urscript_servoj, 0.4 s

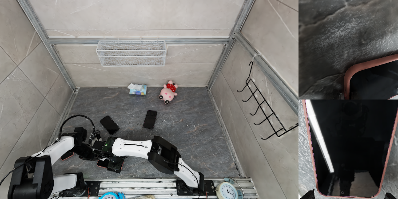R joints 74 128 103 -65 0 -4, 120 109 34, 0 0 -100, 98 -22 0, 72. L joints 3 74 31 -53 24 17, 152 246 19, -8 -41 -91, -20 -89 41, 12. Camera -117 -57 888, 64 -1 -77, -1 -100 0
servoj([1.2971, 2.2359, 1.7953, -1.1375, 0.0036, -0.0666]) # right
rq_move(54) # right
servoj([0.0520, 1.2982, 0.5493, -0.9178, 0.4177, 0.2926]) # left
rq_move(220) # left

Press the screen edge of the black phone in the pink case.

servoj([1.3011, 2.2443, 1.7798, -1.1386, 0.0155, -0.0599]) # right
rq_move(53) # right
servoj([0.0494, 1.3181, 0.5380, -0.9185, 0.4178, 0.2897]) # left
rq_move(221) # left
